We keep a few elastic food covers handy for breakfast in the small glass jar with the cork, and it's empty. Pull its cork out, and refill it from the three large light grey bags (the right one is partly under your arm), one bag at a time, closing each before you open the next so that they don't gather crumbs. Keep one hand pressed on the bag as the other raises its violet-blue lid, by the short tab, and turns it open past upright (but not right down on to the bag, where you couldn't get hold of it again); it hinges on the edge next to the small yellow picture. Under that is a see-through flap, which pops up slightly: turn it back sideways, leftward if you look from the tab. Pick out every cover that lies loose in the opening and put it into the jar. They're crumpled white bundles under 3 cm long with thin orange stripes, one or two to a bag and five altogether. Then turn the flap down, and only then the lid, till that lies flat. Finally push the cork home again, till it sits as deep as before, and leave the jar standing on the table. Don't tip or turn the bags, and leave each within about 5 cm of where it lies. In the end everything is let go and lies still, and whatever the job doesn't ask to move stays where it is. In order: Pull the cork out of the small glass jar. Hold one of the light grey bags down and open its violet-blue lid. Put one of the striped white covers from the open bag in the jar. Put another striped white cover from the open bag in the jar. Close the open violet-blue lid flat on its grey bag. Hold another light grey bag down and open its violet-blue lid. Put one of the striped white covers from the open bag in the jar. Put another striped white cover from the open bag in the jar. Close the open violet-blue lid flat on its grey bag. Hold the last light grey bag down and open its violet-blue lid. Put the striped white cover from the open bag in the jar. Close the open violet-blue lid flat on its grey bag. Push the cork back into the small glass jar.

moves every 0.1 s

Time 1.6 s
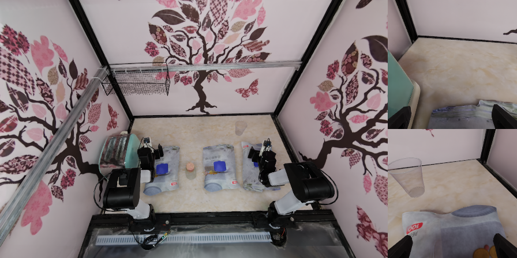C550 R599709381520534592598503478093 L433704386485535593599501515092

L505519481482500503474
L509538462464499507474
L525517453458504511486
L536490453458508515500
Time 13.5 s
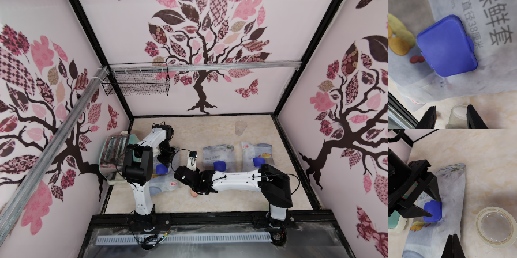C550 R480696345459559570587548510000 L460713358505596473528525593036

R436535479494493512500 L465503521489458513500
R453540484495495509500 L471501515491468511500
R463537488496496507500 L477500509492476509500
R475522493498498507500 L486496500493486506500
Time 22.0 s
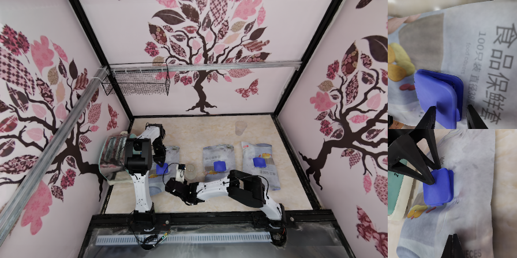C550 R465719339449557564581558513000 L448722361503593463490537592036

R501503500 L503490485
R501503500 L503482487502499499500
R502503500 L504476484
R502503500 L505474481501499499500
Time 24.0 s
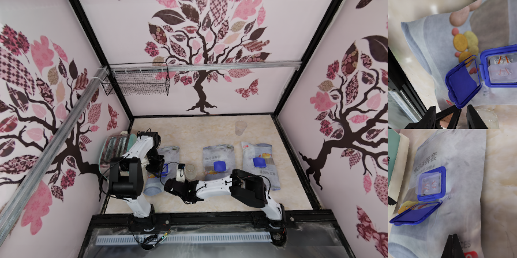C550 R467719338455565561586550511000 L450708340509595470521528594036

R491457504503501510500 L494496531522544478500
R490457504503501510500 L495496533525545478500
R489458504503501510500 L495498534527546480500
R487458505504501512500 L494499534529546481500
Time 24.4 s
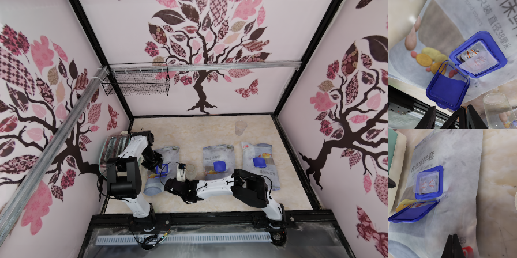C550 R469718337456566561587547511000 L447708346519596479560506580036

R486462505504501512500 L495502533531546483500
R489473505503501509500 L495504531531546484500
R493486504503501506500 L495507527531543487500
R497497503502501502500 L495508526531541488500
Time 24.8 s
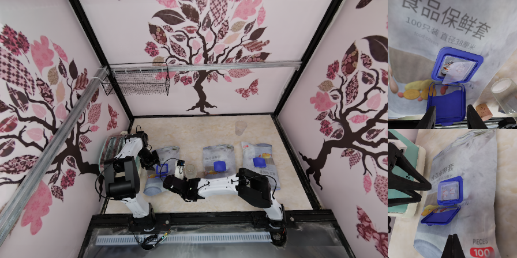C550 R465708338450560562582556512000 L445712352529595492588477542036

R500502502 L495509524528533491500
R501504501 L494507525526526493500
R501504501 L496512521519517495500
R501505500 L499518516513510496500
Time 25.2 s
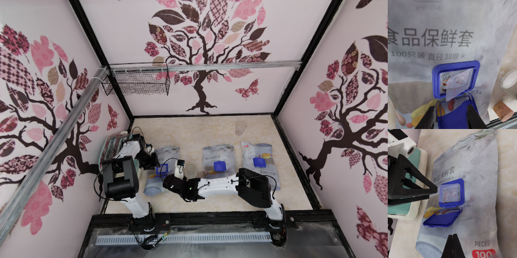C550 R465707339450559563581557512000 L443715354534594499593467517036

R501505500 L503519512508505497500
R501505500 L506517511506502497500
R501505499 L510510513506502497500
R501505499 L513504514506502497500
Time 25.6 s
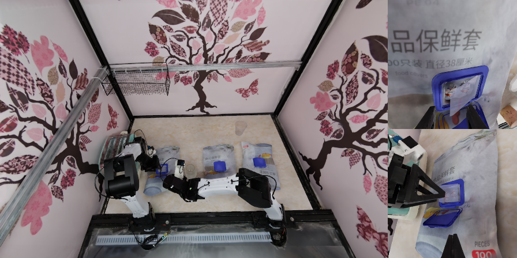C550 R465707339450559563582557512000 L444721354535594500593465512036

R501505499 L511501513505501497500
R501505499 L508501511504500497500
R501505499 L504501510504499497500
R501505499 L503501509504499497500
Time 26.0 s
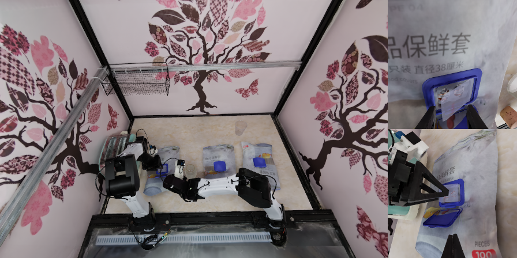C550 R465707339450559563582557512000 L446721355535594500593465510036

R501504500 L503501509504499497500
R501504500 L503501509503499497500
R501504500 L502500508503499498500
R501504500 L501500506
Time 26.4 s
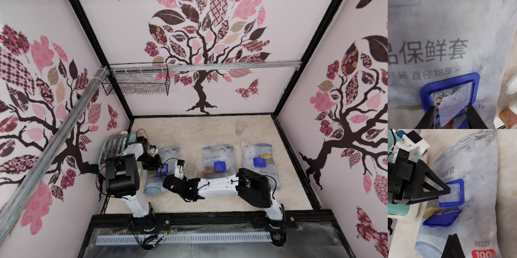C550 R465708339450559563582556513000 L447722356537593502592463510036

R501504500 L500499505
R501503500 L500499503
hold
hold
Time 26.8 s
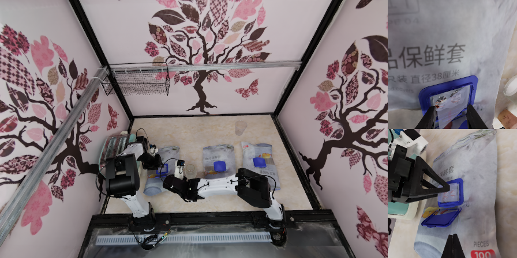C550 R465708339450559563582556512000 L447722357537593504592463510036

hold
R517500498500496492500 L503499500500499500500
R532499495500493484500 L507500501
R553483492500488479500 L511499500499499500500
R563458489499485479500 L513498499
